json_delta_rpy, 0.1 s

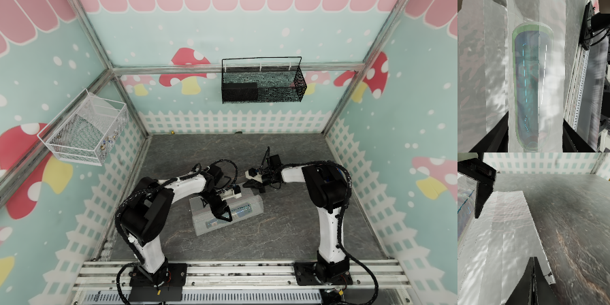R 367 -41 14, -6 90 -43, 100 7 1, 0. L 211 49 40, -34 -54 -77, -80 -26 54, 54. Camera -58 45 796, 63 0 -77, -1 -100 0

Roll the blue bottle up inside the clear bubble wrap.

{"right": {"position": {"x": -0.1, "y": 0.0, "z": 0.6}}, "left": {"position": {"x": -0.1, "y": -0.2, "z": 0.3}, "rotation": {"roll": 0.0, "pitch": -0.3, "yaw": 0.0}, "grip": 0.45}}
